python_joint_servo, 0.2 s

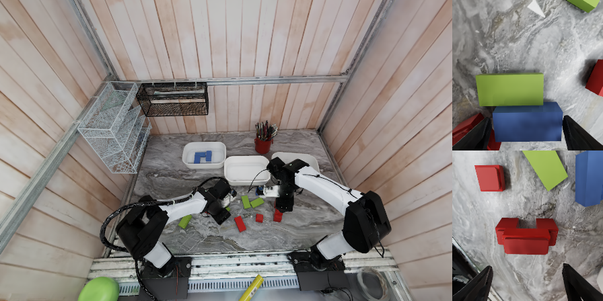R joints 29 87 64 -70 1 -47, 215 -191 105, -4 -3 -100, 97 -25 -3, 76. L joints -45 91 48 -32 1 7, 212 85 27, 15 -19 -97, -79 -61 0, 76. Camera -121 48 897, 63 0 -78, -3 -100 -2
right.servo_j([0.498, 1.521, 1.120, -1.217, 0.018, -0.812])
right.gripper.move(0.076)
left.servo_j([-0.788, 1.596, 0.835, -0.563, 0.020, 0.115])
left.gripper.move(0.076)

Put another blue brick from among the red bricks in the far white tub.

right.servo_j([0.498, 1.494, 1.171, -1.284, 0.013, -0.811])
left.servo_j([-0.797, 1.606, 0.831, -0.549, 0.010, 0.100])
left.gripper.move(0.072)
